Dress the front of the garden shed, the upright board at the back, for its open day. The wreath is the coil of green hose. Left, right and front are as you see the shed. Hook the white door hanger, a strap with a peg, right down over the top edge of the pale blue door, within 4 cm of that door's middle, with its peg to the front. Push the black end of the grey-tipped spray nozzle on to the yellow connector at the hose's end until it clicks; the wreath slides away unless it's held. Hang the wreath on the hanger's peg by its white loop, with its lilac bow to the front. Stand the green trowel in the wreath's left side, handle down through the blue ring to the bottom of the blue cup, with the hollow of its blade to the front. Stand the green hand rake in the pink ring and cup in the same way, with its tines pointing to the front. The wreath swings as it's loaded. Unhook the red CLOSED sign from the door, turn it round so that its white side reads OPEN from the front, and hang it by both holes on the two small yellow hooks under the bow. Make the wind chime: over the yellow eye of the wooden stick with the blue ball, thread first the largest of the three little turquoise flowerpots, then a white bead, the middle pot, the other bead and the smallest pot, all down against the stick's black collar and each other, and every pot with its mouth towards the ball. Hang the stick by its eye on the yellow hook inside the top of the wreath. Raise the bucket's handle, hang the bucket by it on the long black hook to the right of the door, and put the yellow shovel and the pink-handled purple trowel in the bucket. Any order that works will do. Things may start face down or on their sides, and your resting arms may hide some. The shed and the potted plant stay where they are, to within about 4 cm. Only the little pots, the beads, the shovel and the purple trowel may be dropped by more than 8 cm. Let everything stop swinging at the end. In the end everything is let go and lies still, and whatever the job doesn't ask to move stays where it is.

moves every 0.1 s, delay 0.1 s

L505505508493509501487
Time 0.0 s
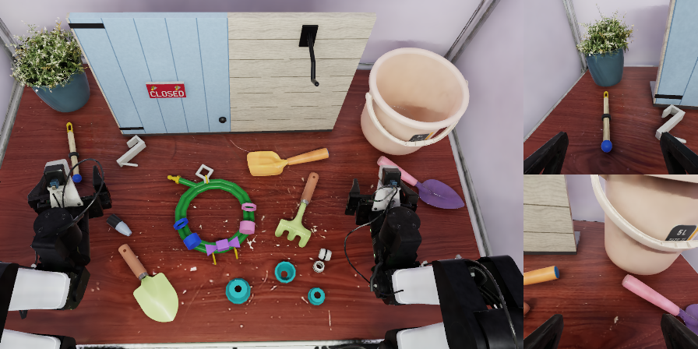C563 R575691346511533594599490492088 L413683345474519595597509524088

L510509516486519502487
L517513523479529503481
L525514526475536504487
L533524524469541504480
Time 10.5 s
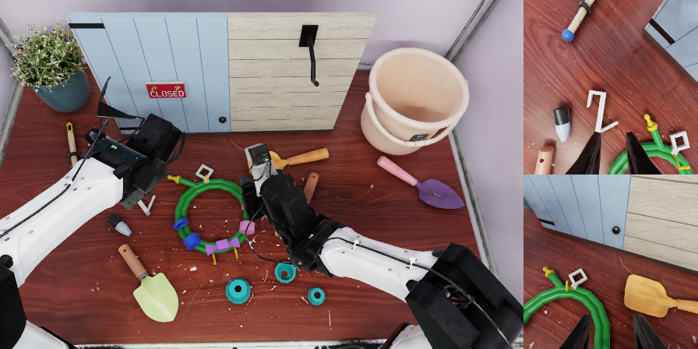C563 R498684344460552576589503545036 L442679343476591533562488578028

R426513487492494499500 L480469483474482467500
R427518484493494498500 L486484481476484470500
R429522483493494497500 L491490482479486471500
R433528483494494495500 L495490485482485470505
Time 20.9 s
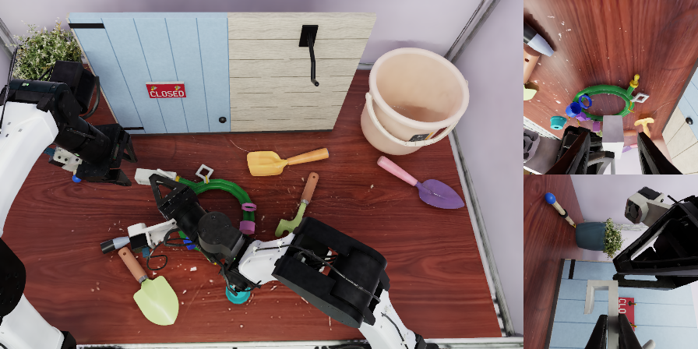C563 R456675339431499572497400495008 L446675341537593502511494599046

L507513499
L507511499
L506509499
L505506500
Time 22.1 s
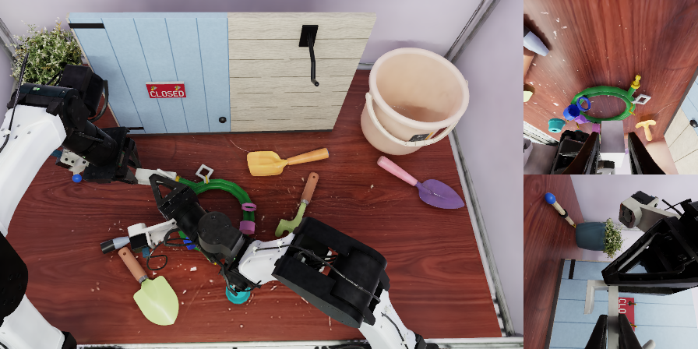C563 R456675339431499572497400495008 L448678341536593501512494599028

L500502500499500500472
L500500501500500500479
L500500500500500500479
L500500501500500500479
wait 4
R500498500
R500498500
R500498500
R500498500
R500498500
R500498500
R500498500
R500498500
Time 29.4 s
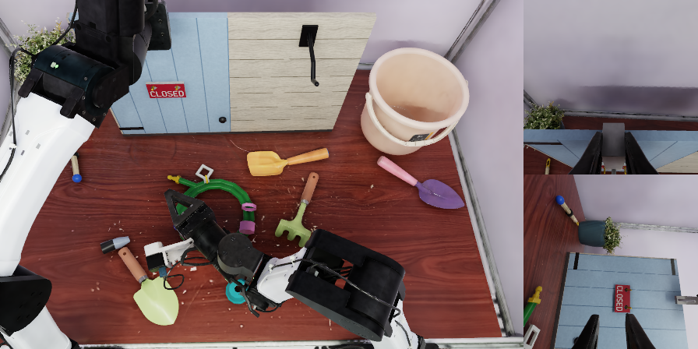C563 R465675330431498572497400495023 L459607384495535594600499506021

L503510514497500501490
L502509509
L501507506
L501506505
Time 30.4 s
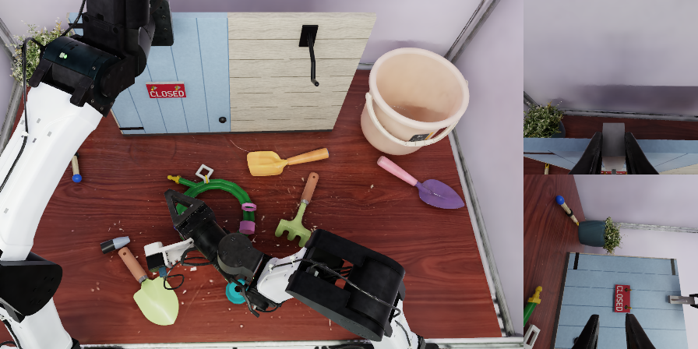C563 R465675330431498572497400495023 L459611387494538592600501506022

L501508504
L500505503
L500504503
L500504503
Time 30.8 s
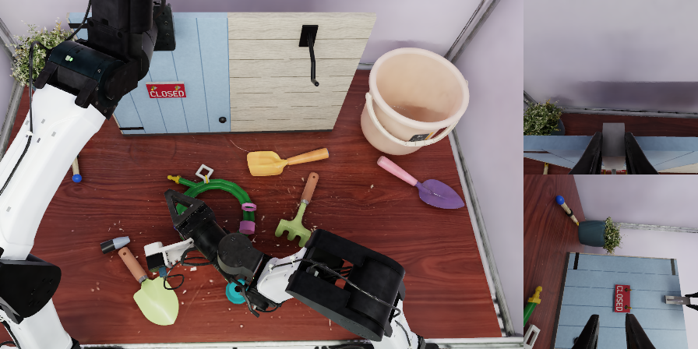C563 R465675330431498572497400495023 L460614387494539592600501506022

L500502503
L500500503
L500500503
L500500503
L500500503
L500500503
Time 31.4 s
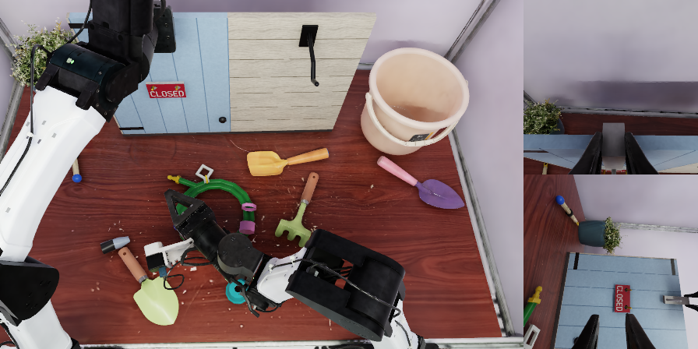C563 R465675330431498572497400495023 L460614387494539592600501506022

L500500503
L500500503
L500500503
L500500503
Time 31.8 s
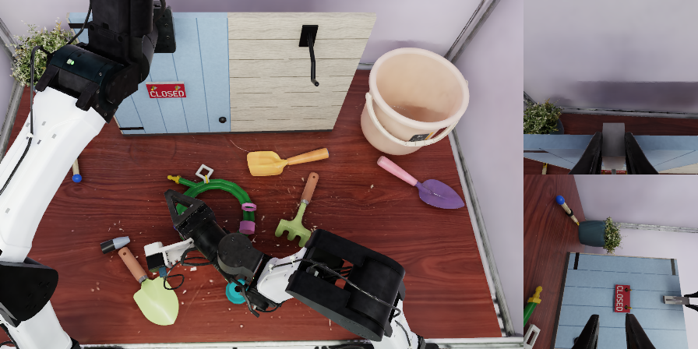C563 R465675330431498572497400495023 L460614387494538592600501506022

L500500503
L500500503
R509504506487503501506 L501503502502501500490
R517507511475506502506 L502506501
R526511517463508503508 L502507501503501500490
R530517522456510503505 L503508501
R534532526450511501508 L502507501
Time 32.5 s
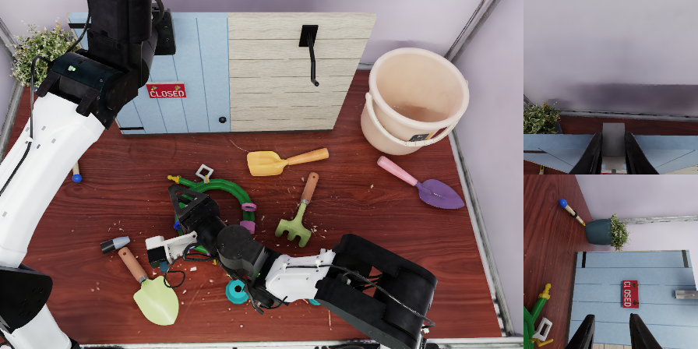C563 R470671333434513574501402519033 L460615387495534594600499506022

R531541523447510500506 L502507501
R528543519446508500509 L502507501498501501514
R527542515445507500506 L502507501498501501514
R528540512444507500508 L502507501498501501512
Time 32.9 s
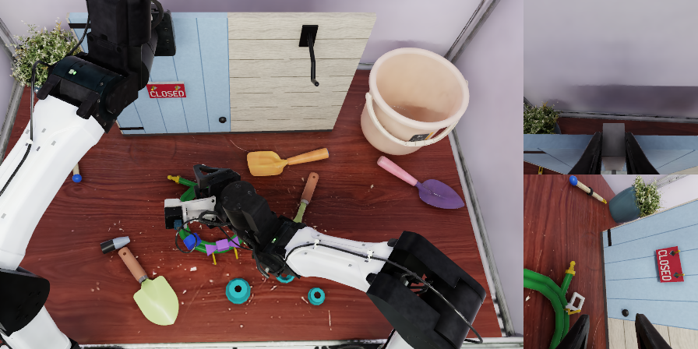C563 R479678343442546567507421560044 L460615387495533594600499506034

R527538509444506499505 L502507500
R527543506443505498500 L503502486
R528554503441504496500 L503497473
R529566496442502493500 L502491463
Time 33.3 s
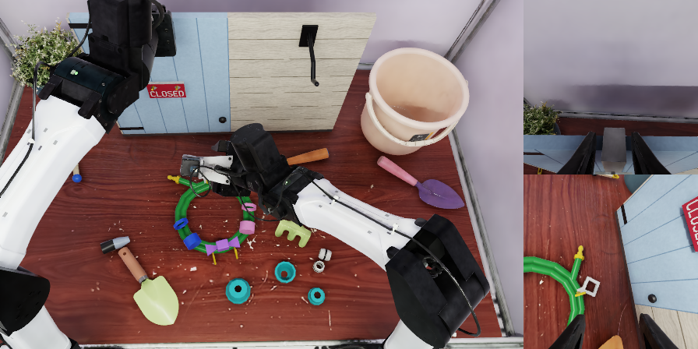C563 R487680353444570545514454588048 L460617387495534594600500506034

R529568491445501492500 L500482455
R520551483459499494500 L499481464
R512534479472499497500 L495482475
R506519478482499498500 L494488485501497499500
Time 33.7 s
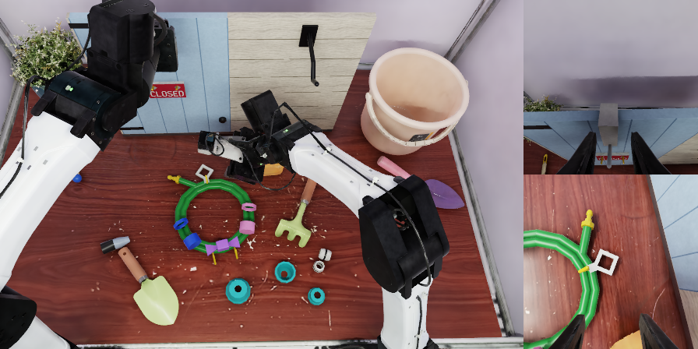C563 R494694355451585517515489598048 L461614379497535594600501503034

R501512486488499500500 L495493488
R500510492491500500500 L496493488
R499509494493500501500 L496492488
R500510496494500500500 L497491489
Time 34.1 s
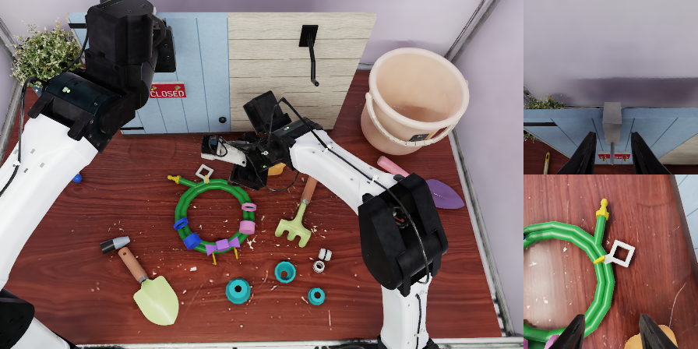C563 R494695352450586511514496599048 L461614378495536593600501505034

R501510497495500500500 L497491492
R501507498 L498494495
R500502499 L500498499
L501501501
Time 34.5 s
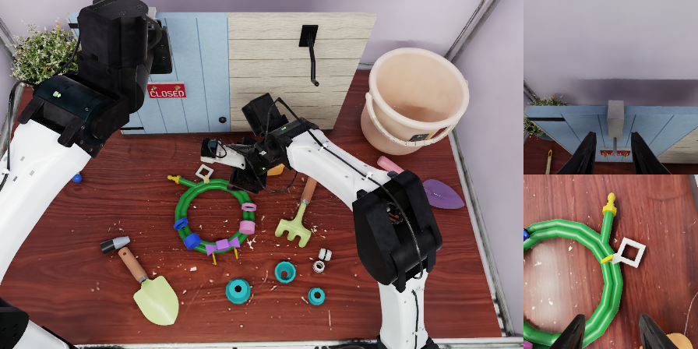C563 R494698350451587506513501599048 L459611375494535594600500506034

R500498502 L501502501
R500498502 L501501502
R500498502 L501501502
R500498502 L501501502
R500498502 L501501502
R500499502 L501501502
L501501502
R500499502 L501501502
R494507502 L501501502
R489514502 L501501502
R489516501 L501501501
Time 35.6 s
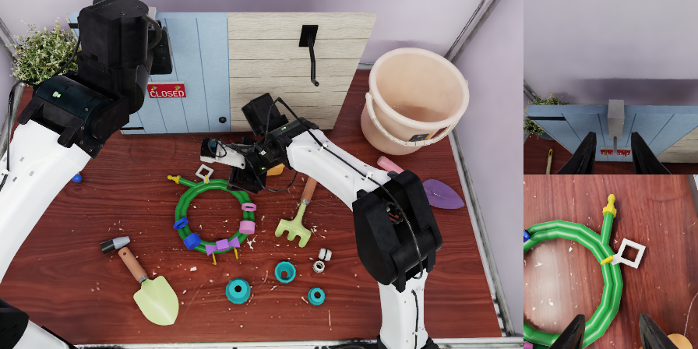C563 R494698351450586507514500599048 L459612375494535594600500506034

R490520502 L501501501
R489519500
R488518500
R489517500
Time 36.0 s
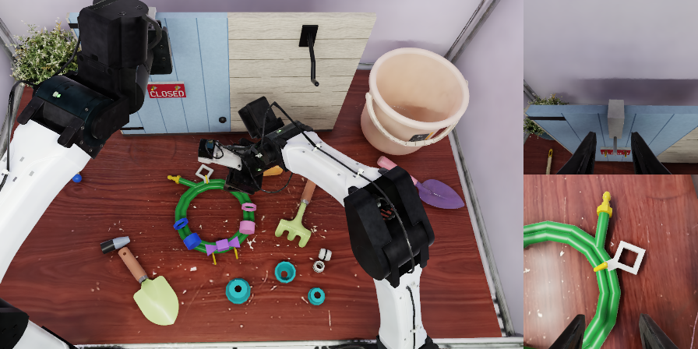C563 R491702352450586507514501599048 L459612375494535594600500506034

R490516500
R492514501
R492512501
R493511501
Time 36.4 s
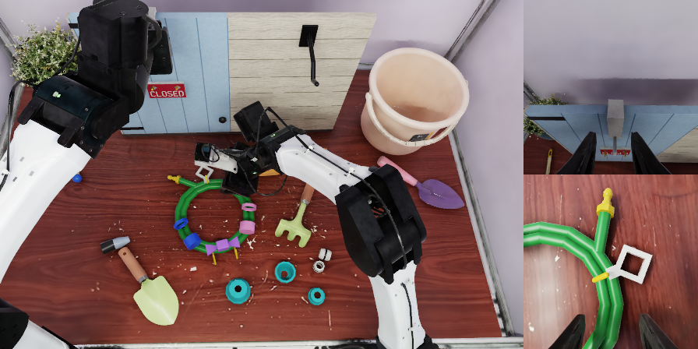C563 R490706352449586506514501599048 L460612375494535594600500506034

R492512501
R494511501
R495509500
R496507500
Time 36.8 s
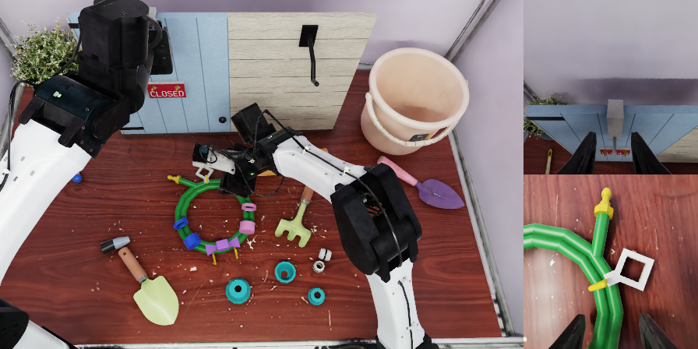C563 R489707352449586506514501599048 L460612376494535594600500506034

R497506500
R497506500
R497506499501499498482
R498506499501499498482
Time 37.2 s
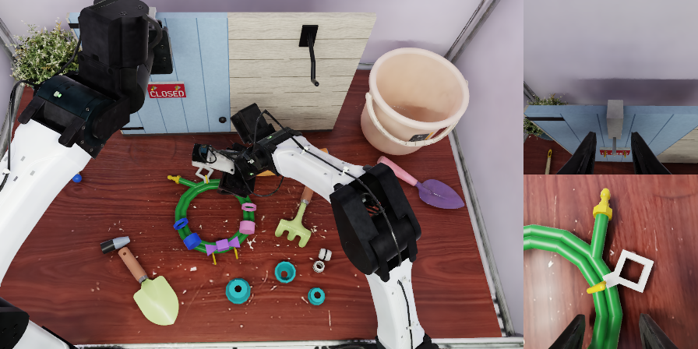C563 R488708352449586507514501599044 L460612376494535594600500506034

R499504499501500499490
hold
hold
R502501499
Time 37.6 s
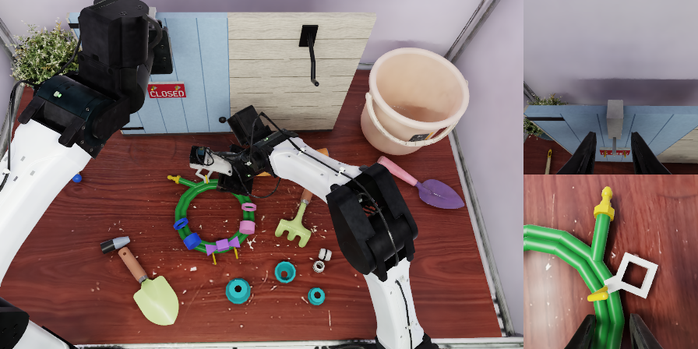C563 R487709352450586507514500599031 L460612376494535594600500506034

R502501500500500500469
R502501499500500500469
R502501499500500500475
R502501499500500500475
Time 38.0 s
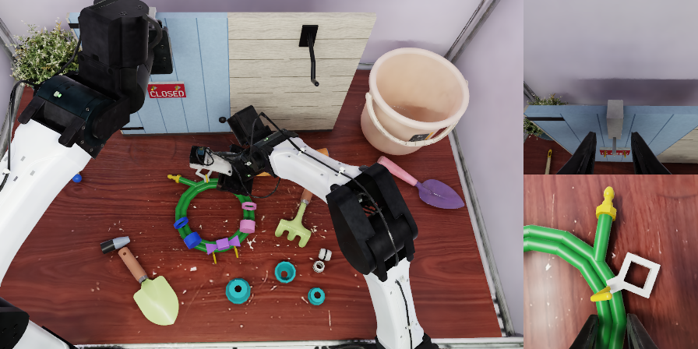C563 R487709352450586507514500599026 L460612376494535594600500506034

R502501499500500500475
R502501499
R502501499
hold
hold
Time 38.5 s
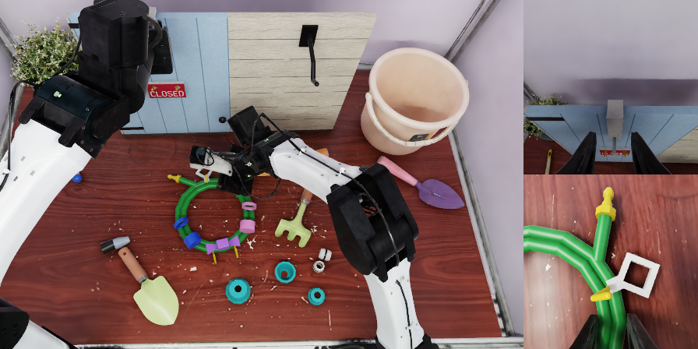C563 R487709352450586508514500599026 L460612376494535594600500506034

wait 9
R501486499 L495520486491506505500
R501472499 L490539472483513510500
R503459495500498498490 L486558456474519517505
R504446492500498497490 L479558446472522520505
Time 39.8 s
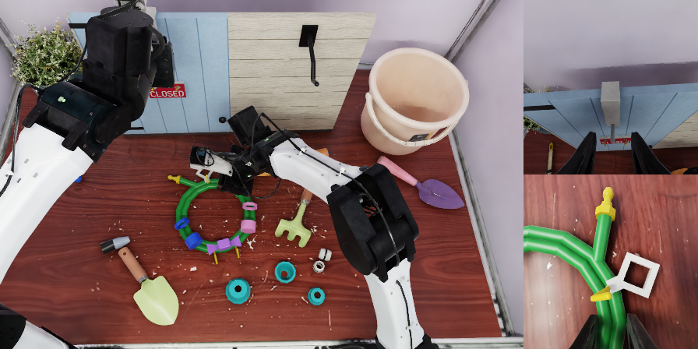C563 R488708352451587506513500599026 L460622373499545589600506499035

R511436481502497495490 L477555441472524521506
R515427473504496495490 L477559440470526522500
R521418466505497497490 L477564440468527523500
R527418461504498499490 L476568440467528524500
